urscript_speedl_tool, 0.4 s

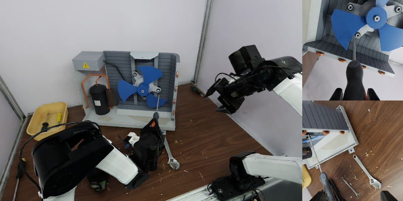R 233 378 500, -34 80 50, 68 57 -46, 61. L 15 483 489, 13 1 99, -33 -94 6, 31. Camera 657, 0 59 80, 100 0 0

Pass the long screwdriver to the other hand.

speedl(in_tool([0.000, 0.000, 0.000, 0.00, 0.00, 0.00]), a=5) # right
rq_move(86) # right
speedl(in_tool([0.000, 0.002, -0.001, -0.01, 0.00, 0.00]), a=5) # left
rq_move(255) # left
